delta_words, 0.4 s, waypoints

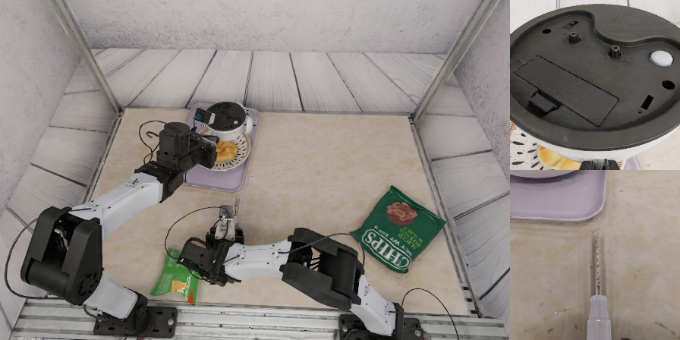R -77 825 351, 7 54 84, 100 1 -9, 38. L -118 665 544, 42 43 80, 88 -1 -47, 6. Camera 867, 0 83 55, 100 0 0

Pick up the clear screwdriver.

R right 8 down 33 away 4 tipright 3 L right 0 tipaway 0 close 6
